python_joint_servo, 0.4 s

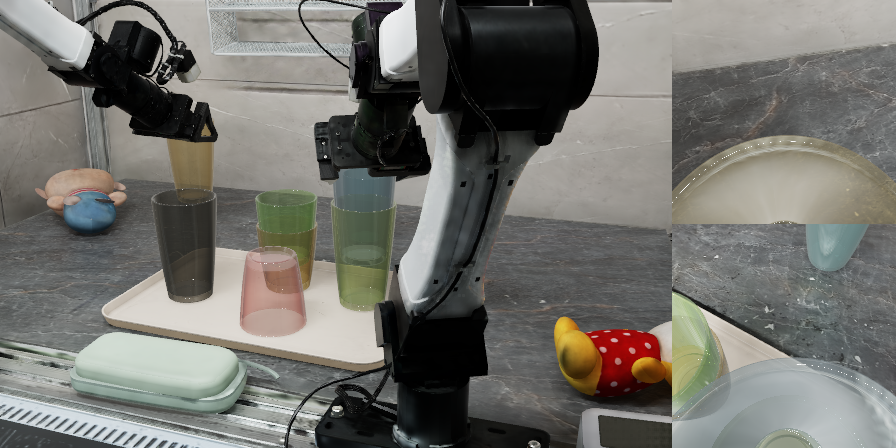R joints 28 60 41 -20 0 -1, 293 -153 182, 68 35 -64, 46 -89 1, 82. L joints -9 103 69 2 1 2, 518 223 168, 82 -15 -55, -18 -98 -1, 83. Camera -551 -403 403, 90 31 -31, 32 -95 0
right.servo_j([0.487, 1.051, 0.719, -0.356, 0.004, -0.013])
right.gripper.move(0.082)
left.servo_j([-0.157, 1.800, 1.198, 0.036, 0.019, 0.035])
left.gripper.move(0.083)

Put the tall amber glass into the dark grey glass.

right.servo_j([0.486, 1.059, 0.688, -0.310, 0.007, -0.004])
right.gripper.move(0.041)
left.servo_j([-0.237, 1.552, 1.109, -0.146, 0.064, 0.066])
left.gripper.move(0.043)
